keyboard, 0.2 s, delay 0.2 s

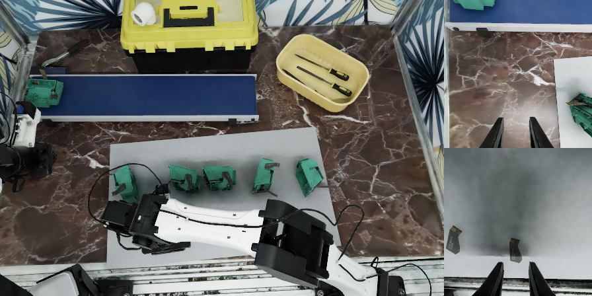R -116 840 119, 2 100 -2, 99 -2 14, 29. L -391 728 286, 1 91 42, 100 -1 1, 31. Camera 871, 0 92 39, 100 0 0

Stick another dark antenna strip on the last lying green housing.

-
